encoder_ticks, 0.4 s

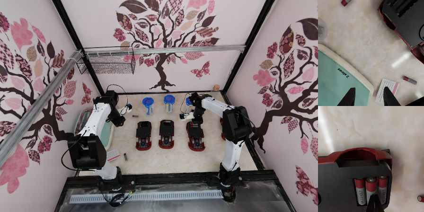R joints 17 111 84 -61 0 -69, 353 -201 78, 2 1 -100, 100 -8 2, 0. L joints 1 90 80 -71 1 46, 310 304 181, 18 0 -98, -70 -70 -13, 39. Camera -150 49 860, 65 0 -76, -3 -100 -3
2236,3314,3004,1348,2050,1259,0,2060,3068,2963,1241,2055,2568,39

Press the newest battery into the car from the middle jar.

2237,3319,2958,1393,2050,1262,0,2060,3068,2963,1241,2055,2568,39
